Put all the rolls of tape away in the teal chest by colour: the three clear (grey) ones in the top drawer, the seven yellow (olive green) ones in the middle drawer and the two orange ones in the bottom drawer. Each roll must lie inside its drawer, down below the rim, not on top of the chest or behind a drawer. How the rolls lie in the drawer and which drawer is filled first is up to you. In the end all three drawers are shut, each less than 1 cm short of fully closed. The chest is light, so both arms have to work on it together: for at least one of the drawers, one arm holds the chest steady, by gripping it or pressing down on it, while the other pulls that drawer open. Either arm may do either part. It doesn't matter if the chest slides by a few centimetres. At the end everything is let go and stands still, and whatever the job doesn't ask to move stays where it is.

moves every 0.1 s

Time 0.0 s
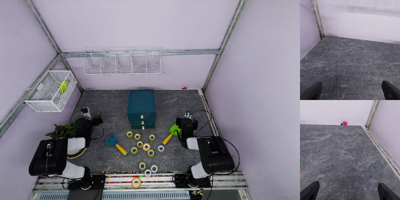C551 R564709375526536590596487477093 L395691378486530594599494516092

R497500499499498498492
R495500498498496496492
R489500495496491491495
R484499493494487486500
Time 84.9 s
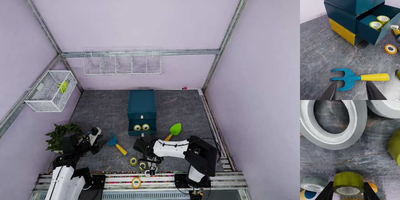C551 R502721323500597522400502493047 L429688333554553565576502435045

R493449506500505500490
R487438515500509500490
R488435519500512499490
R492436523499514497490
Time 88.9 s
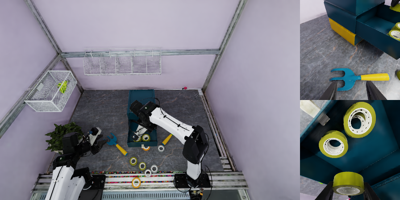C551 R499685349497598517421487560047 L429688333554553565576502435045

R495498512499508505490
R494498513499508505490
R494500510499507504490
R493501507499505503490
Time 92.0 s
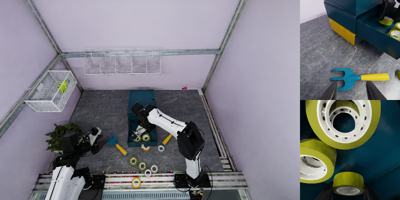C551 R498698352496599514428488568047 L429688333554553565576502435045

R502507498
R503507498
R503507498
R503505499
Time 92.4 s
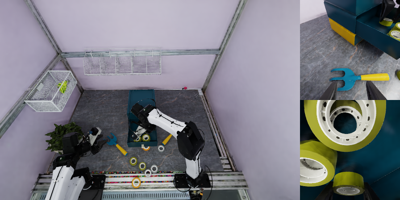C551 R498699352497599513428489568047 L429688333554553565576502435045

R502503499
hold
hold
hold
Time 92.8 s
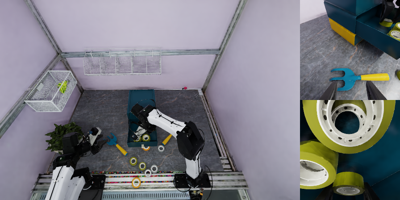C551 R498700352498599513428489568047 L429688333554553565576502435045

hold
hold
R500499500501500500514
R500499500501500500509
R500500500500500500508
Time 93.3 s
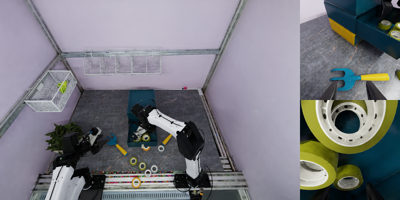C551 R498700352498599514428489568056 L429688333554553565576502435045

hold
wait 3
R500490499
R500481498
R499466497
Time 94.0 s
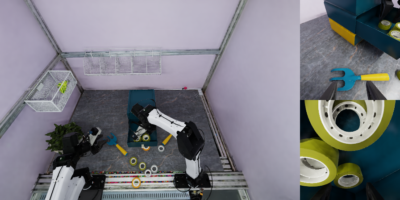C551 R498698352498599514428489568056 L429688333554553565576502435045

R499453496
R499455488502494501500
R499461479502488499500
R496474464501481496508
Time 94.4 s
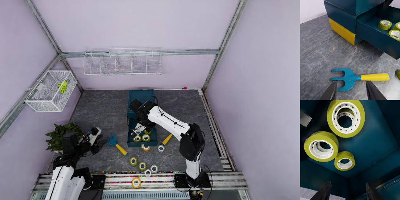C551 R497687350496599516424487563057 L429688333554553565576502435045

R490478458501477495508
R492482469502483497506
R491485469500483496500
R490487468498482494500
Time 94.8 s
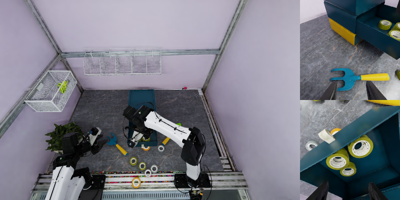C551 R492684340498599515412491547064 L429688333554553565576502435045

R493487475499486495500
R488490470497484494500
R488497467496482492500
R491499473496486492500
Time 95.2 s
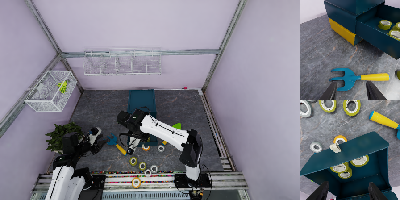C551 R486682331500599513405496531064 L429688333554553565576502435045

R491505469496484494500
R492509467497484495500
R493511468497485497500
R491520467498484498500
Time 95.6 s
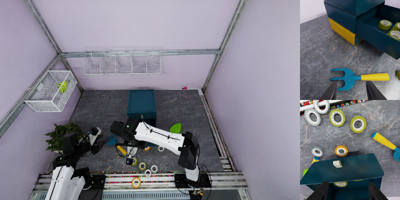C551 R483685322504599511401502515064 L429688333554553565576502435045

R489526472498484500500
R487528474499484503500
R483529478499485504500
R480530481499486505500
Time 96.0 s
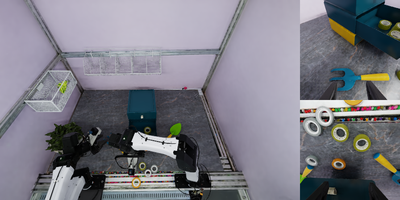C551 R480697314506599510400506500064 L429688333554553565576502435045

R479531485498486505500
R480537487497487503500
R482541489497487502500
R486534491497490501500
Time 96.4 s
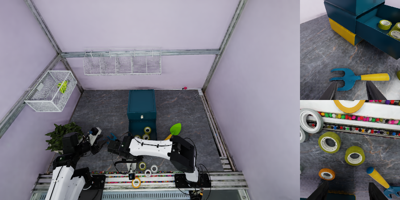C551 R476706312503600509401504489064 L429688333554553565576502435045

R489530494497490502500
R490525496496491503500
R493522497496492502500
R495521498496494501500
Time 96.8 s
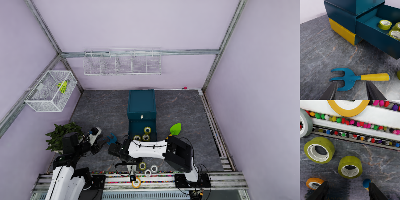C551 R473714311501600507402502480064 L429688333554553565576502435045

R497518499497495501500
R499517499497496501500
R500514500498498500500
R499513499
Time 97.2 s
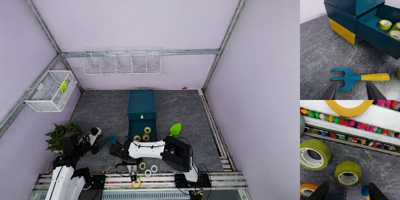C551 R472719311499600506403501476064 L429688333554553565576502435045

R499513499
R501514499
R502514498
R502512499
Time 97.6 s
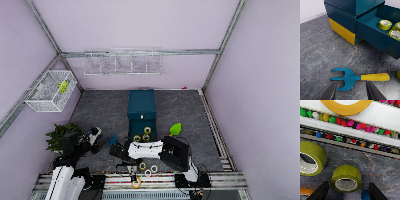C551 R472721311499600506403500476064 L429688333554553565576502435045

R502508499
R502506499
R503505498
R504505498
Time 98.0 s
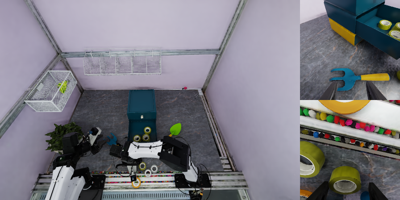C551 R472722311498600506403500476064 L429688333554553565576502435045

R504505498
R503505498
R502503499
R502501499
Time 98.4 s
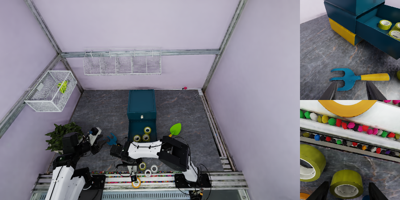C551 R472723311500600505403501476064 L429688333554553565576502435045

R501500499
hold
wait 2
R500500500500500500460
R500500500500500500460
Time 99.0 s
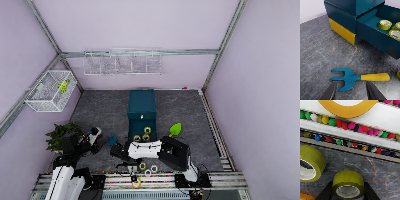C551 R472723311500600505403501476047 L429688333554553565576502435045

R500500500500500500460
R500500500500500500460
R500500500500500500460
R500491500
R500482500
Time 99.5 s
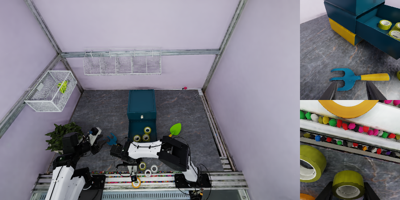C551 R473723311500600504403501476047 L429688333554553565576502435045

R501463501500503501490
R499444502500506503490
R499426506500511505490
R502414508499515506490
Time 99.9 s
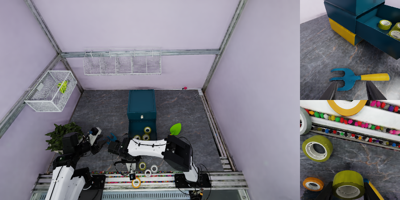C551 R472711312499600504402500480047 L429688333554553565576502435045

R509413511498518504490
R515417512498519502490
R520430524497519501490
R522441535496519501490
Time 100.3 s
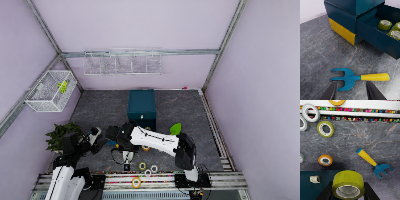C551 R473687319493600504400493497047 L429688333554553565576502435045

R521460542496517501490
R517478542496515500490
R513493537495511499490
R507497524496506500490
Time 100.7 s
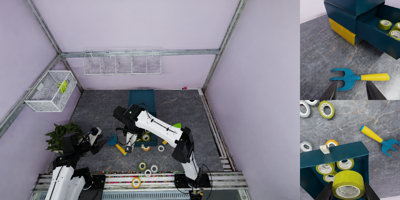C551 R479680335493600502401493515047 L429688333554553565576502435045

R503495525497505502490
R502493530498506503490
R501493539498507503490
R502496530498506502490
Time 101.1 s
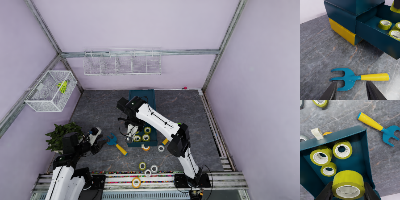C551 R480680346491600500403491523047 L429688333554553565576502435045

R503507522496505500490
R502514516495504498490
R498523510495502497490
R497529506495501496490
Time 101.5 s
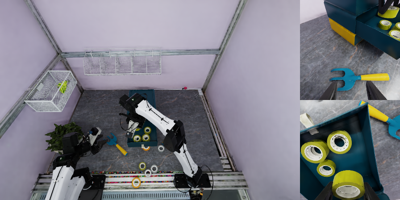C551 R481685351494600496404495528047 L429688333554553565576502435045

R499520503497500497490
R498519502
R496518503
R497519503
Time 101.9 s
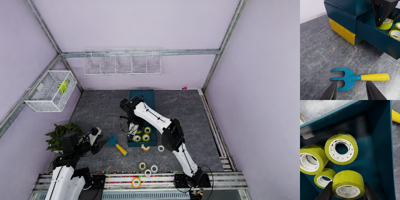C551 R482695350501600491404503528047 L429688333554553565576502435045

R495509505502500504490
R493503506503500505490
R493499506503500505490
R495500505503500504490
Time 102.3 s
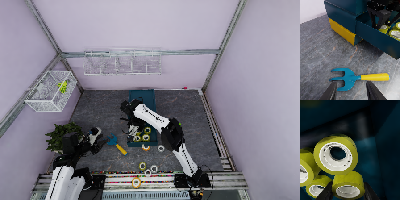C551 R481700351500600491404503528047 L429688333554553565576502435045

R496500504503500504490
R497501503502500504490
R496500503503500504490
R496495504503500504490
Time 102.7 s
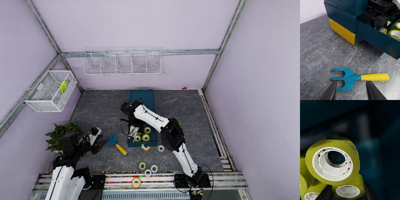C551 R482703351500600491404503528047 L429688333554553565576502435045

R496494504503500504490
R496494504503500504490
R496494504503500504490
R496494504503500504490
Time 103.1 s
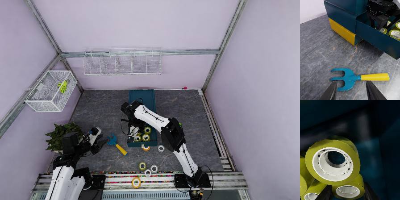C551 R482703351500600491404502528047 L429688333554553565576502435045

R496494504502500503490
R496494504502500503490
R498494502
R499494501
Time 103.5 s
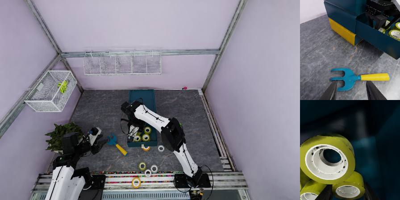C551 R481703352498600492404500528047 L429688333554553565576502435045

R500494500
R500494499
R500494499
R500495499
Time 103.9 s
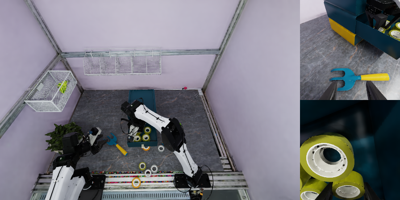C551 R480702352497600493404499528047 L429688333554553565576502435045

R501497499
R501498499
hold
hold
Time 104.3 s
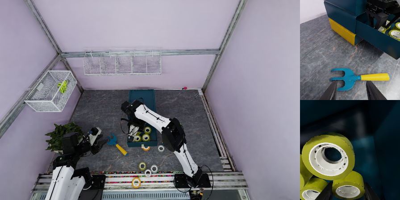C551 R481701352497600493404499528047 L429688333554553565576502435045

hold
hold
hold
hold
R499500500500500500514
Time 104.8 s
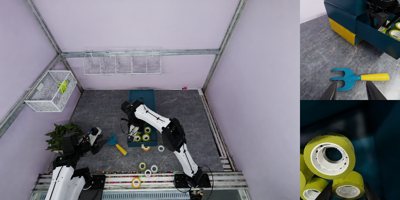C551 R481701352497600493404499528047 L429688333554553565576502435045

R499500500500500500509
R500500500500500500508
hold
hold
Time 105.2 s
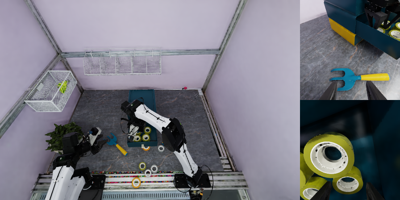C551 R481701352497600493404499528056 L429688333554553565576502435045

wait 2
R500494499
R500485499
R500471499
R501462498500501500500
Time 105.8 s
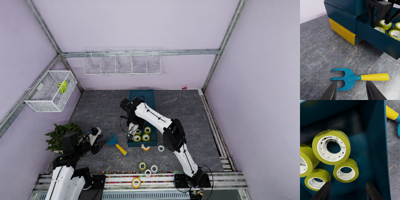C551 R480693353494600495404495528056 L429688333554553565576502435045

R504464490501499500512
R507473481500498499512
R510488467500496497507
R508492458502494498500
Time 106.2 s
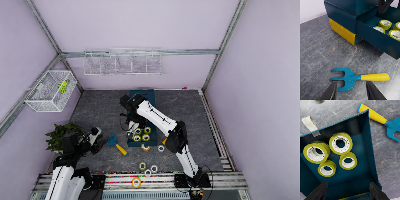C551 R482683347493600496403494525067 L429688333554553565576502435045

R506496457503495499500
R501500462506496501500
R499505466506497501500
R499509466506497500500
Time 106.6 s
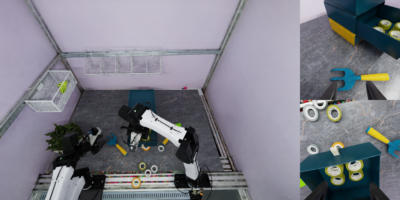C551 R484681331493600498402494516067 L429688333554553565576502435045

R498515468506497500500
R499521469506497500500
R499525472506497500500
R498531476506497500500
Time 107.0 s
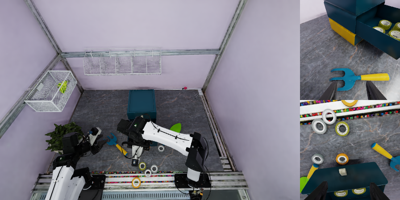C551 R486686318495600500400495509067 L429688333554553565576502435045

R497535480506497500500
R497538482505497499500
R497540484505497500500
R496541484505497500500
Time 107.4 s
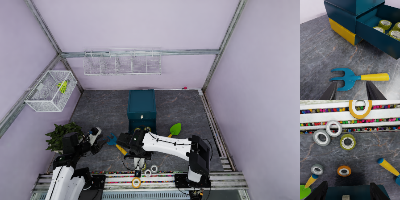C551 R488698310499600501400499503067 L429688333554553565576502435045

R497539486505497501500
R495539487505496501500
R495538489505497501500
R494528494505498502500
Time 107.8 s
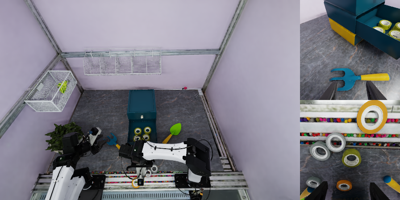C551 R490708304501600503400501496067 L429688333554553565576502435045

R494527497505499501500
R495527500504499501500
R497526500503499500500
R498527501503499499500
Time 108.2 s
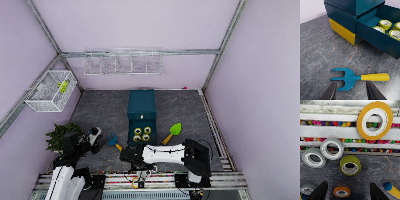C551 R489713303499600505400499495067 L429688333554553565576502435045

R498526502503499498500
R498525503502499498500
R500522502502500498500
R500521502
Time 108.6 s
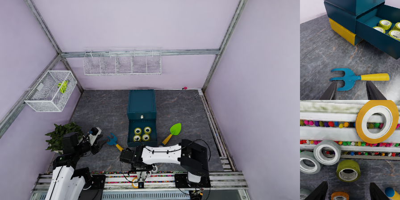C551 R488717303498600506400498495067 L429688333554553565576502435045

R501521503
R501522503502500497500
R502522503502500497500
R502519503502500497500
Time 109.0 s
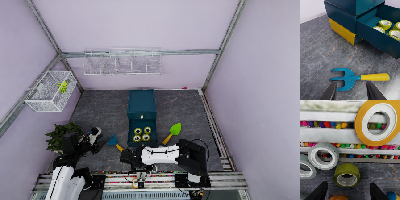C551 R488719303498600506400498495067 L429688333554553565576502435045

R503516502502500497500
R503514502502500497500
R503514502501500497500
R504514502501500497500
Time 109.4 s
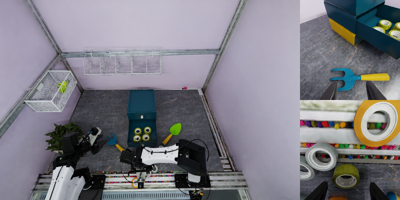C551 R487720303498600506400498495067 L429688333554553565576502435045

R504514502501500497500
R504511502501500497500
R502506502
R500501501
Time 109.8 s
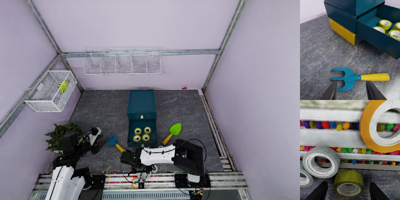C551 R489723304500600507400501495067 L429688333554553565576502435045

R500500501
hold
hold
R501500499500500500460
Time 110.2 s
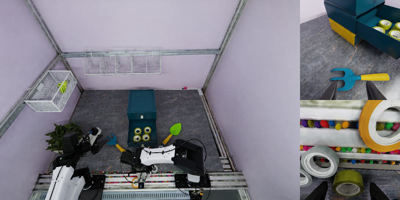C551 R488723304500600507400500495067 L429688333554553565576502435045

R501500499500500500460
R500500500500500500460
R500500500500500500460
R500500500500500500460
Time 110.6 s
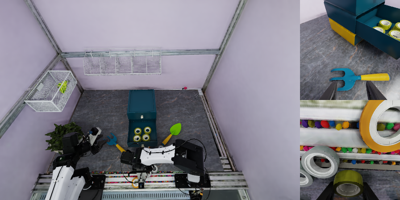C551 R488723304500600507400501495044 L429688333554553565576502435045

R500500500500500500460
R500491500
R500483500
R501466502500504500490
R501450505501508501490
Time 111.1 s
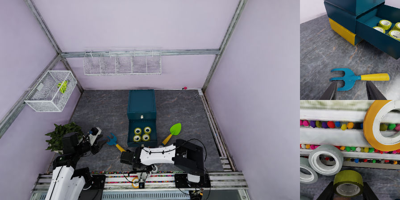C551 R489720304502600507400503495044 L429688333554553565576502435045

R501433513502513503490
R506427519503518502490
R513427525502522500490
R518430527502523498490
